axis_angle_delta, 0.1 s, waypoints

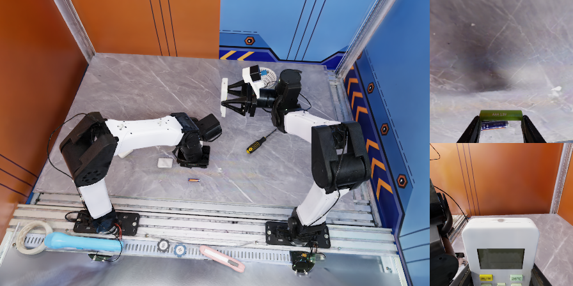R 348 -54 252, 1 100 -1, 100 -1 -2, 52. L 207 32 45, 3 -9 -100, -3 -100 9, 42. Camera -162 -40 842, 50 2 -86, 6 -100 1

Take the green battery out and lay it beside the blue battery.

right position: 0.1 0.0 0.0; rotation: 0.25 -0.90 -0.36 0.6; gripper: 1.1
left position: -1.1 0.9 -2.0; rotation: 0.84 0.43 0.33 6.0; gripper: 3.8
